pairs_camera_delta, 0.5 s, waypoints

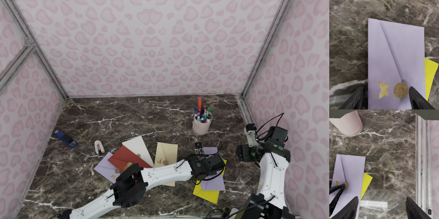R 354 183 829, -4 14 99, 100 -6 5, 73. L 190 277 923, 27 16 95, 95 -19 -23, 69. Camera 917, 0 -63 -78

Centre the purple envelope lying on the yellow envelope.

R: position x=-8 y=+2 z=+0 rotation rx=-1.0 ry=+0.4 rz=+0.0 grip=-1 | L: position x=-26 y=-26 z=-57 rotation rx=+2.8 ry=+1.4 rz=+3.6 grip=+1
